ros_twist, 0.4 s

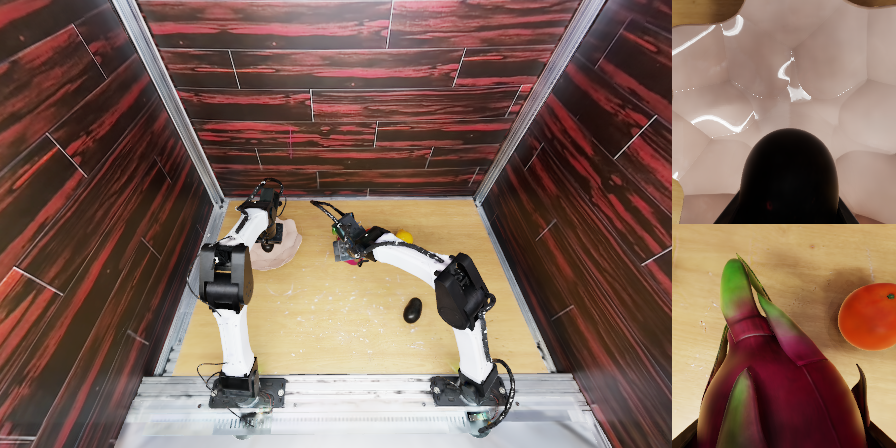R 409 9 109, 53 9 -85, 17 -98 0, 79. L 462 303 92, 28 19 -94, 5 -98 -18, 47. Camera -112 64 897, 63 0 -78, -1 -100 0

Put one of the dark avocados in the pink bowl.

right_twist: {linear: {x: 0.122, y: 0.029, z: -0.039}, angular: {x: 0.00, y: 0.01, z: -0.12}}
right_gripper: {position: 0.072}
left_twist: {linear: {x: 0.013, y: 0.068, z: -0.074}, angular: {x: 0.00, y: -0.01, z: 0.07}}
left_gripper: {position: 0.040}
